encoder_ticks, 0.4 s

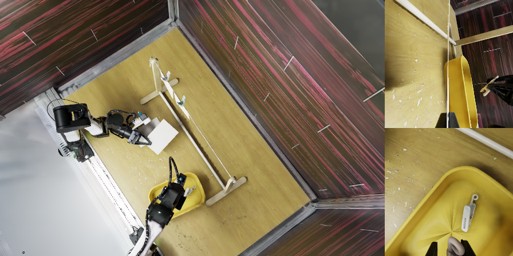R joints 25 69 51 -43 -2 -2, 261 -172 137, 43 24 -87, 47 -88 -1, 21. L joints -21 99 13 71 38 -62, 277 84 86, 48 -85 -20, -18 -32 93, 1. Camera 261 -276 1675, 13 19 -97, 82 -58 0
2336,2828,2633,1559,2029,2020,21,1811,3177,2201,2858,2480,1340,1

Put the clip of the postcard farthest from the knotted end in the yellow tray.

2340,2856,2514,1681,2038,2035,9,1889,3141,2157,2780,2566,1327,0
